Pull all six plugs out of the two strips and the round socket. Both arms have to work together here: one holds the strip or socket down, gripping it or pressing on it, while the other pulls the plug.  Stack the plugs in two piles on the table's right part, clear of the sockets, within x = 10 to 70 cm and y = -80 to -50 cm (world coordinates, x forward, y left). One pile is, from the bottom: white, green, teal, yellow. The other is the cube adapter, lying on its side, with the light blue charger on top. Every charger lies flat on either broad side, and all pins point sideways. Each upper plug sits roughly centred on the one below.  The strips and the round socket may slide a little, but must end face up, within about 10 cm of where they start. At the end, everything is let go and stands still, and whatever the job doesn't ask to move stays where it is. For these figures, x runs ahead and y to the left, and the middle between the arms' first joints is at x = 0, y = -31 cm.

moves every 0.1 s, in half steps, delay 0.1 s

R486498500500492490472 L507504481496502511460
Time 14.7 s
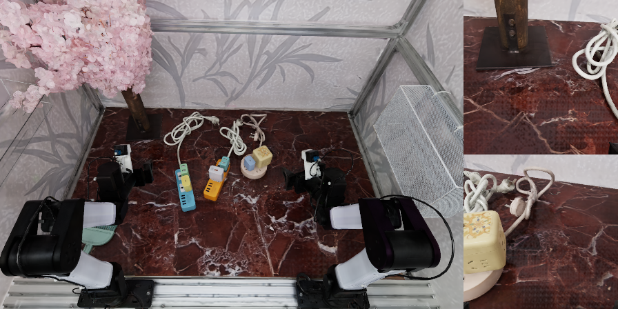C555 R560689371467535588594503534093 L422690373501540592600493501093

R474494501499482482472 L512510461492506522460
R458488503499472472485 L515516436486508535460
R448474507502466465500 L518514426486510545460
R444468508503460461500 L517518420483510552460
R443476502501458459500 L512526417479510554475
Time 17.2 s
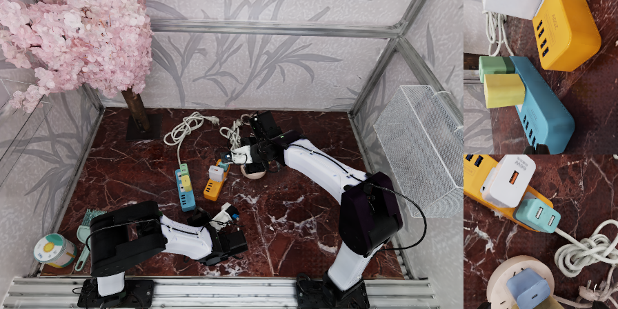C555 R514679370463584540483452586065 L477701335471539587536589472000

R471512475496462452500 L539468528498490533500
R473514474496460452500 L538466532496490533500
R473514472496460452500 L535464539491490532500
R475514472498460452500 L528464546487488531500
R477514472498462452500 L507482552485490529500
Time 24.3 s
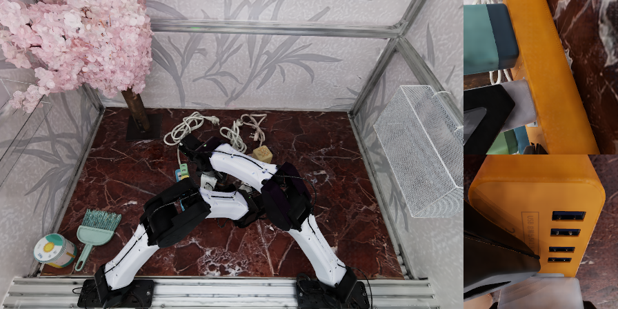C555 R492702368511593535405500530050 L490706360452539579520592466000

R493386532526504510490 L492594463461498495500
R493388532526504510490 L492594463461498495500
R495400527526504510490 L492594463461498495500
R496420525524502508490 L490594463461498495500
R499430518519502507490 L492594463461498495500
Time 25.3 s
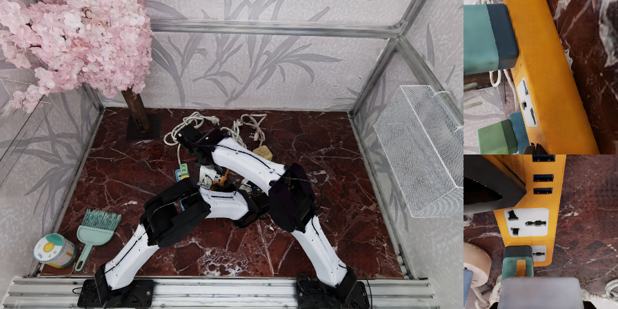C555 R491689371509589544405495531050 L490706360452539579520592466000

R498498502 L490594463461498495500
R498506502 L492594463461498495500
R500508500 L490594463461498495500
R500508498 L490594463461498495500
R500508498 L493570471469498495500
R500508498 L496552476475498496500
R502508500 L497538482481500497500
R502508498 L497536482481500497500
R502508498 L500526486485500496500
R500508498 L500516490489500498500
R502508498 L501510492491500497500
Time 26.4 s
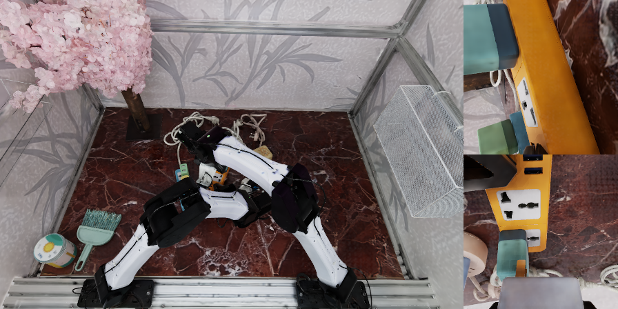C555 R491687372508588546405492531050 L490706360452539579520592466000

R502508498 L501506494493500497500
R502508498 L501500496495500497500
R502506498 L504494497
L504488499499500496500
L504484501
L504482501502500498500
L504482501
L504484501
L504482501
L504484501
L504484501
L505484503
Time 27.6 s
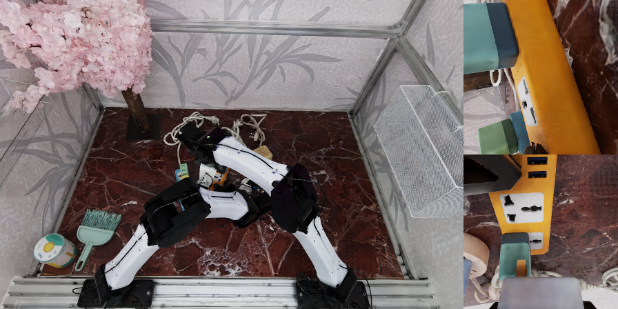C555 R491688372508588546405493531050 L490706360452539579519592466000

L507484503
L507484503
L504486501
L502490502
L502494500
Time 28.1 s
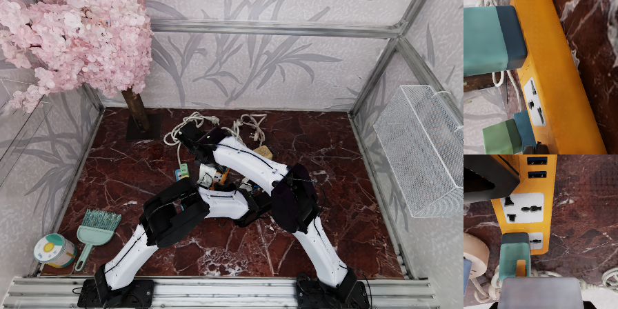C555 R491688372508588546405493531050 L491704360452539579520592467000

hold
hold
hold
R508492501503510508490 L505492491
R516482501506522513490 L511480484
R526468499512534520490 L516466475
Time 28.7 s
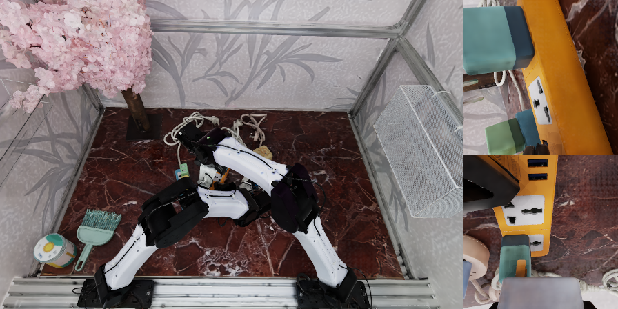C555 R492689372509589545405494532050 L491703360452539579521592467000

R529440505521542527490 L520458464
R534424510526548532490 L520458454498502502500
R539420516530552533490 L516460451
R544432517530554533490 L506474464
R547446516528554532490 L496486478497498505500
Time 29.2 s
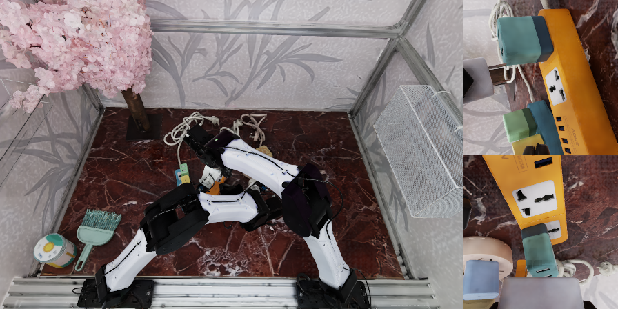C555 R497686370510587548415482549050 L496696355454538580522592468000

R548452518528554532490 L488498490495498505500
R550454520528554532490 L491502493494498503500
R550452520530554531490 L493504495
R552452519532554531490 L493504495
R552454519532554531490 L495504497
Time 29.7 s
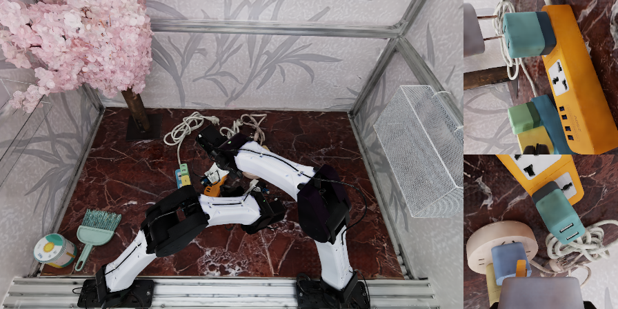C555 R507683370514583554436466568050 L497694352453538580520593468000

R554456519532556531490 L497502496
R556458519532556533490 L498502498
R556460519534556533490
R558462516534554531490
R556462519534554531490
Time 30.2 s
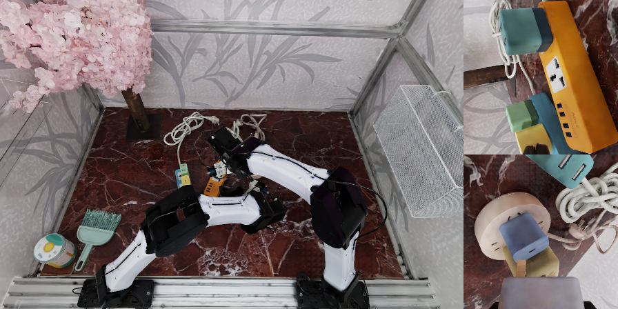C555 R518681371521578559466449579050 L496694351453539579520592466000

R558462518536554532490
R558464518536554532490
R560464516536554532490
R558464516538554530490
R557466514538554530490
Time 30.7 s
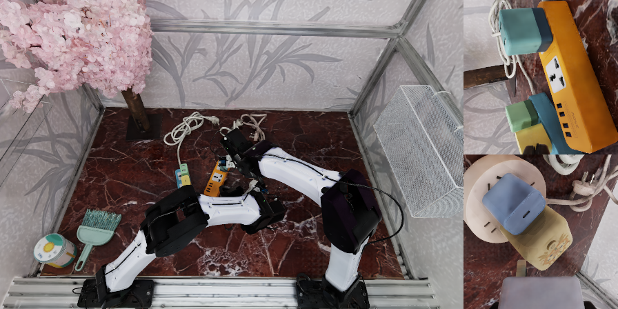C555 R529681372529573562498436577050 L496694351453540579520592466000

R559468512538554530490
R559470512538554530490
R559470512540554530490
R559470510542554529490
R558472508542554529490
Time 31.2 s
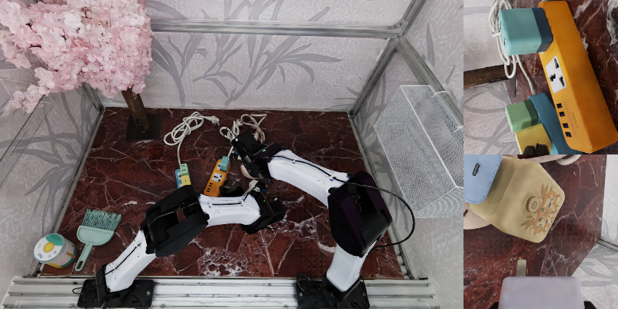C555 R540681372538569561527428564050 L496694351453540579520592466000

R558474508543552527490
R558474508543552527490
R558476506545552527490
R556476507545552527490
R556478507545552525490
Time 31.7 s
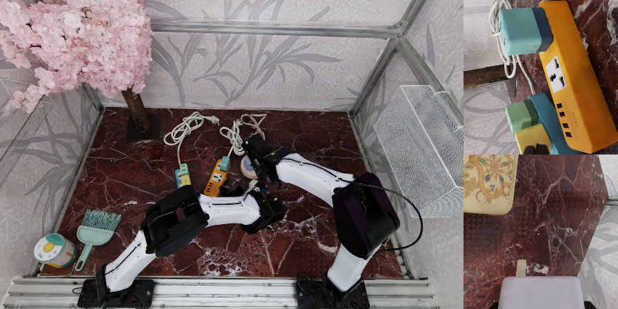C555 R551683371547565559552425541050 L496694352453540579520592466000

R556478507547552524490
R558480504547554524490
R557482500548552522490
R557482500548552522490
R557484498548552520490
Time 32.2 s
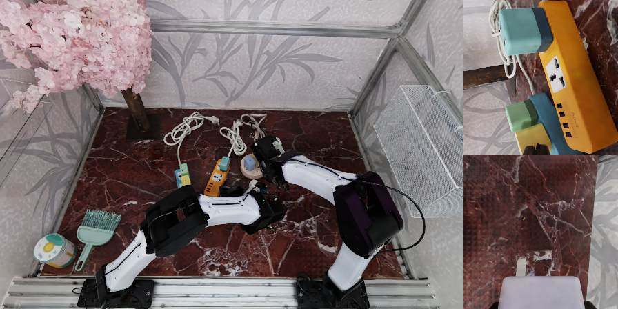C555 R560686370556561555568428511050 L496694352453540579520592466000

R555482499550552520490
R555484499552550519490
R554490497552550517490
R556492494551550515490
R554492495553550515490
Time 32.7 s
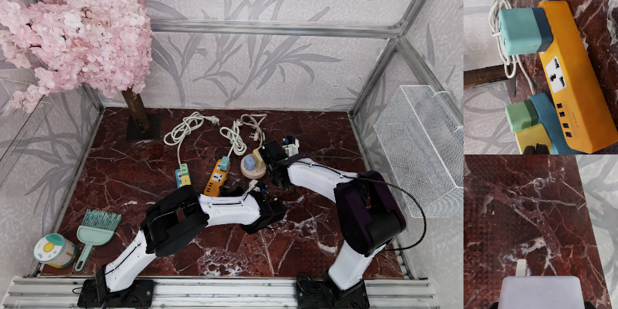C555 R570689368564558550574437477050 L496694352453540579520592466000

R552496493553548513490
R551500491553548511490
R551504491552548509490
R549508489552546507490
R549514487550546506490
